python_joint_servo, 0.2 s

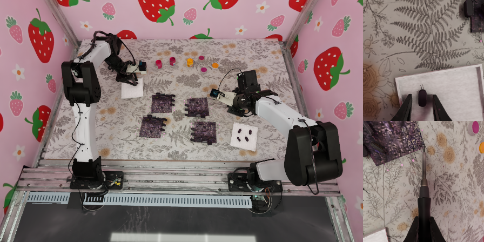R joints 14 78 43 -25 -1 -61, 312 -230 80, 50 14 -85, 84 -32 44, 15. L joints -3 142 122 -70 24 89, 472 215 20, -2 -40 -92, -100 3 1, 27. Camera -168 -40 832, 46 2 -89, 2 -100 -2
right.servo_j([0.239, 1.353, 0.754, -0.437, -0.016, -1.061])
right.gripper.move(0.015)
left.servo_j([-0.051, 2.481, 2.127, -1.215, 0.414, 1.547])
left.gripper.move(0.027)

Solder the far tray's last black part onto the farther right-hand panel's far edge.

right.gripper.move(0.000)
left.gripper.move(0.000)
